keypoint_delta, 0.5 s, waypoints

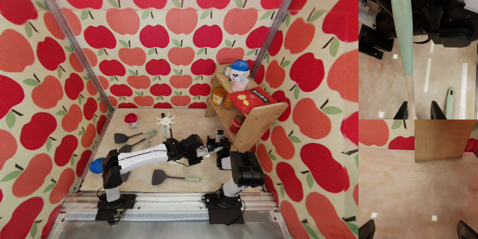R 257 805 510, -3 32 95, 100 2 3, 91. L 121 703 317, 60 78 20, 16 13 -98, 27. Camera 903, 0 77 64, 100 0 0

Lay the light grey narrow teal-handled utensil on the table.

R500500500 L499482506525479500520480508
